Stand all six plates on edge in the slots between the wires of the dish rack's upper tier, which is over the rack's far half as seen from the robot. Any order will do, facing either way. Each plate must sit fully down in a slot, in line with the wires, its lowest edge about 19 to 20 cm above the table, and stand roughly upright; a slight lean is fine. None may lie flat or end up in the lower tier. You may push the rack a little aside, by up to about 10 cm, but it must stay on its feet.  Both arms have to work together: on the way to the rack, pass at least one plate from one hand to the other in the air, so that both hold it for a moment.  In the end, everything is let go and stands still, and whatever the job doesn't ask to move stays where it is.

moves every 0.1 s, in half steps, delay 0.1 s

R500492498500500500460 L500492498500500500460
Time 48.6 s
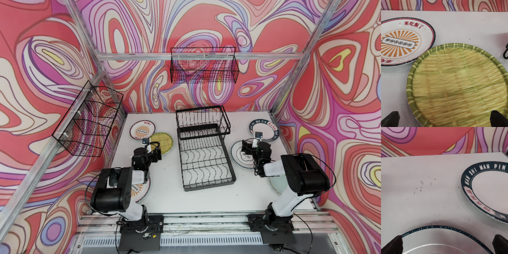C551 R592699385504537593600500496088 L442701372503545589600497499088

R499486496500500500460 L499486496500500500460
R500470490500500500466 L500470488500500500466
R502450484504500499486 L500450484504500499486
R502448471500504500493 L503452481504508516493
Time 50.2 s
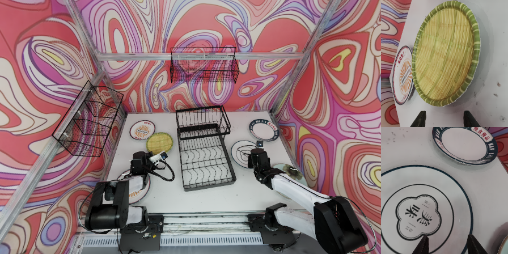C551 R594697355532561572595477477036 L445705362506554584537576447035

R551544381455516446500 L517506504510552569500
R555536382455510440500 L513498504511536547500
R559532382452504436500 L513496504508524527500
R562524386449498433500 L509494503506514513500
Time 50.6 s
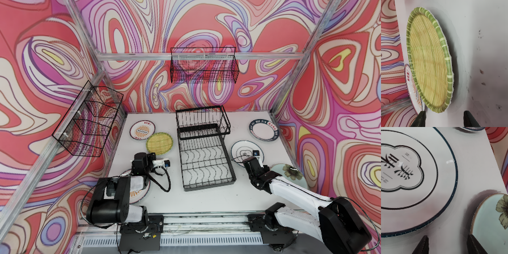C551 R597703340547566558586453483036 L446708362508555583500583444035

R564518389445494431500 L509492505505510505500
R563508397445490431500 L509492505504508501500
R564498403443490434500 L509494505506506499500
R562490418450492439500 L509494503504504499500
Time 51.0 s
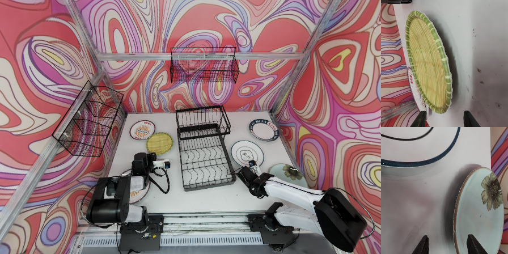C551 R602708326562565545571430504036 L446708362509555583494583445035

R558484429455494444500 L505496503
R547480450469496456500 L504498499
R537478466481498468500
R529478479490498477500
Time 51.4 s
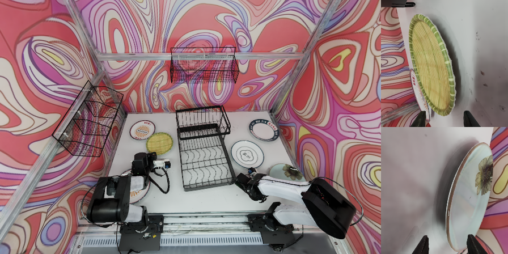C551 R606709318572560535557420521036 L447707363510554584494584446035

R526480486495498481500
R524480486495498482500
R522480487495498482500
R520482487496498484500
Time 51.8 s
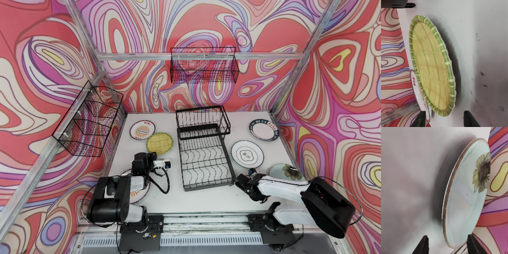C551 R607708318573558534554419522036 L447707363510554584494584447035

R515488490494498489500
R511492492497498492500
R505496495
hold
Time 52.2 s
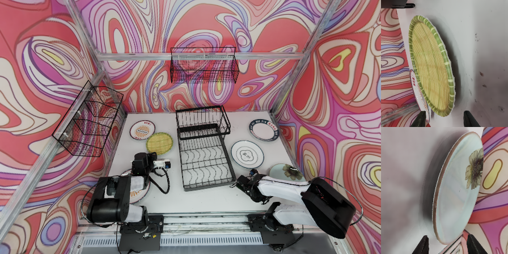C551 R609706316576555534549416523036 L447707362510554584494584446035

hold
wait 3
R500508502 L499504504
R505512503 L497508507
R509522505 L496518515
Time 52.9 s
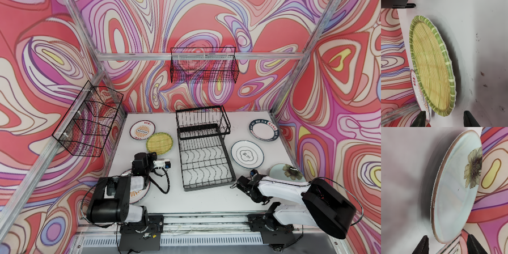C551 R610706316577554534549416524036 L447707363510554584494584447035

R512528510 L497526521
R517530516 L497528531
R519528521 L498516543
R518522526 L498500555508500501500
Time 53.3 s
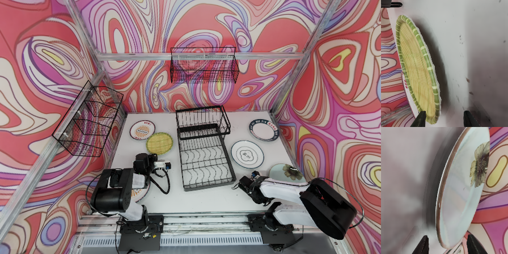C551 R613710315577554532549416524036 L447713363510557581494582443035

R517514532502494502500 L501490561510500500500
R513508534502494502500 L502490554508500499500
R513504532502494500500 L501494546506500499500
R506504529502492500489 L500496538504498499488
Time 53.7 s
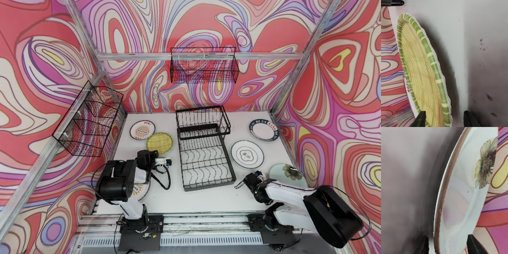C551 R617713316577555531550417524036 L447713369511555583493583445035

R502504526504492499489 L501498532504498499488
R497506521504494499481 L500500524502498500482
R494508517504496501487 L497500521502498500488
R494506515506498501481 L495496519504498499481
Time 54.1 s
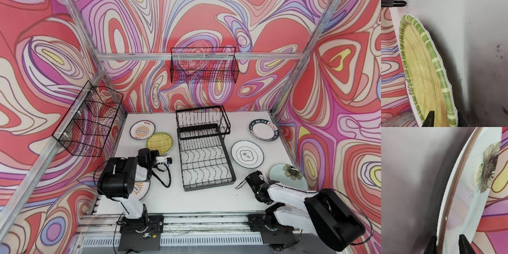C551 R618714317577555532549417527016 L448714372511555583493584445016

R492506515506498501487 L495496519504498499487
R492502515507500503495 L494496517502498500494
R492504513507500505495 L494504513500498500495
R490504514507500507495 L496504511500498500495
